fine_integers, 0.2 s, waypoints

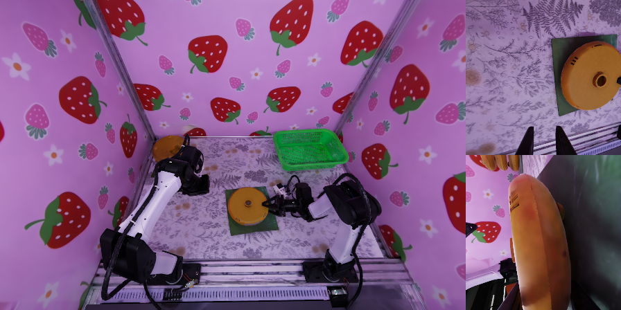R 262 -80 40, 10 96 -27, -4 -27 -96, 44. L 265 189 187, 19 -29 -94, -1 -96 29, 20. Camera -118 77 874, 64 -1 -77, -1 -100 0
26226,-7986,4001,-18426,1062,-675,4425,26507,18874,18670,28341,217,2755,2041

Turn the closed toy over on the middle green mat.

26071,-8060,7049,-18491,997,-704,0,26535,18882,18659,28348,169,2713,1992
